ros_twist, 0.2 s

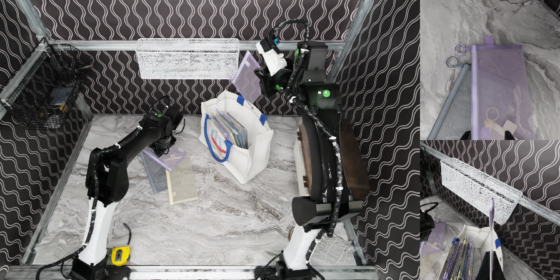R 463 -199 473, 82 48 -32, 55 -81 21, 2. L 467 152 86, 29 26 -92, 75 -66 5, 40. Camera -129 -55 885, 63 0 -78, 0 -100 0

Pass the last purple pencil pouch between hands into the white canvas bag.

right_twist: {linear: {x: 0.000, y: 0.000, z: 0.000}, angular: {x: 0.00, y: 0.00, z: 0.00}}
right_gripper: {position: 0.000}
left_twist: {linear: {x: 0.019, y: 0.010, z: -0.013}, angular: {x: -0.02, y: 0.11, z: 0.12}}
left_gripper: {position: 0.040}
